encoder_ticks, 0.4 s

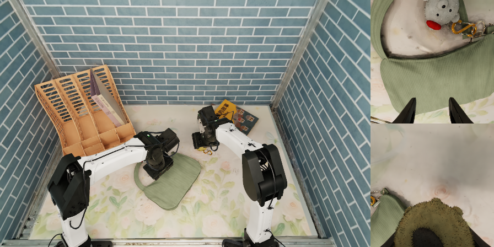R joints 21 110 84 -41 -3 9, 416 -136 95, 34 20 -92, 24 -96 -12, 62. L joints -45 108 87 -61 -1 -90, 269 35 100, 10 -8 -99, 69 -72 13, 45. Camera -127 -59 891, 64 0 -77, 0 -100 0
2289,3295,3001,1579,2010,2147,62,1531,3281,3034,1352,2042,1029,45

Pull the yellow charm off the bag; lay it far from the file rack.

2221,3222,2908,1553,1975,2071,58,1605,3363,3142,1260,1991,1021,56
